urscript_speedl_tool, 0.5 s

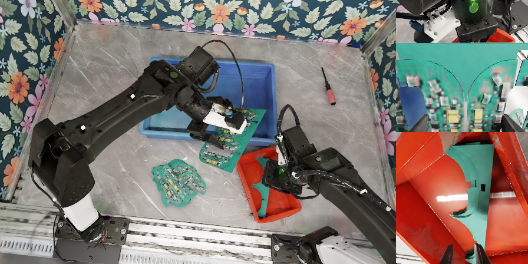R 214 751 160, -23 97 5, 93 23 -27, 18. L 82 625 255, 67 67 -32, -51 10 -85, 68. Camera 824, 2 92 38, 100 -2 0

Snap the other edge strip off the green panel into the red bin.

speedl(in_tool([0.030, -0.113, -0.169, 0.48, 0.26, 0.14]), a=5) # right
rq_move(147) # right
speedl(in_tool([0.000, 0.000, 0.000, 0.00, 0.00, 0.00]), a=5) # left
rq_move(82) # left
